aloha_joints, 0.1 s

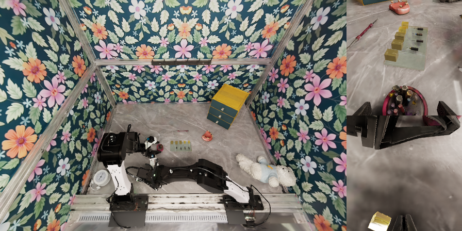R joints 80 136 102 -42 33 62, 177 173 15, 55 11 -82, 23 -97 2, 3. L joints 3 113 41 6 69 65, 318 167 31, 19 -92 -35, -98 -21 1, 70. Camera -113 62 906, 63 0 -78, 0 -100 -1
[0.048, 1.969, 0.712, 0.102, 1.201, 1.128, 0.76, 1.400, 2.367, 1.779, -0.730, 0.569, 1.077, 0.04]

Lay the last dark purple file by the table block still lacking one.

[0.047, 1.979, 0.713, 0.108, 1.199, 1.128, 0.76, 1.400, 2.363, 1.776, -0.727, 0.563, 1.077, 0.00]
